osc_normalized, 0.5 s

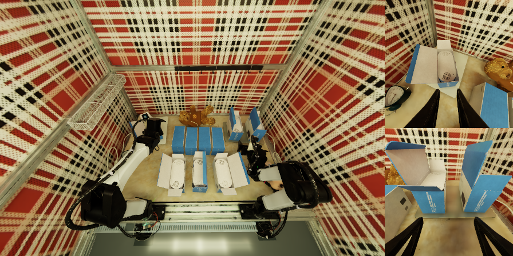R 380 -322 108, 97 -11 -22, -10 -99 3, 93. L 414 304 224, 77 35 -53, 45 -89 7, 31. Camera -50 53 799, 63 0 -77, -1 -100 -1

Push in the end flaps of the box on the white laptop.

[0.000, 0.000, 0.000, 0.000, 0.000, 0.000, -1.00, 0.136, -0.110, 0.045, 0.010, 0.189, 0.086, 0.96]
